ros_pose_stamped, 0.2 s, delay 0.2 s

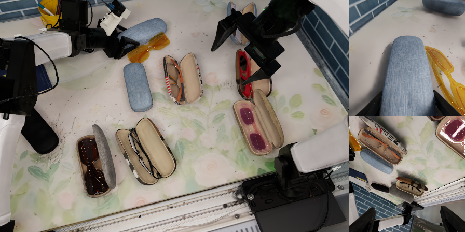R 232 -227 209, 8 49 -87, -83 -45 -33, 89. L 547 -42 23, 28 -83 -48, -95 -32 1, 62. Camera -143 -11 694, 50 -12 -86, -25 -97 -1
right_pose: {position: {x: 0.2318, y: -0.2266, z: 0.2085}, orientation: {x: -0.846, y: 0.469, z: 0.086, w: 0.240}}
right_gripper: {position: 0.0886}
left_pose: {position: {x: 0.5470, y: -0.0419, z: 0.0226}, orientation: {x: 0.701, y: -0.497, z: 0.412, w: 0.301}}
left_gripper: {position: 0.0616}

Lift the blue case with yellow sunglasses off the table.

right_pose: {position: {x: 0.2318, y: -0.2265, z: 0.2086}, orientation: {x: -0.846, y: 0.469, z: 0.086, w: 0.240}}
right_gripper: {position: 0.0888}
left_pose: {position: {x: 0.5516, y: -0.0406, z: 0.0555}, orientation: {x: 0.705, y: -0.496, z: 0.408, w: 0.301}}
left_gripper: {position: 0.0452}
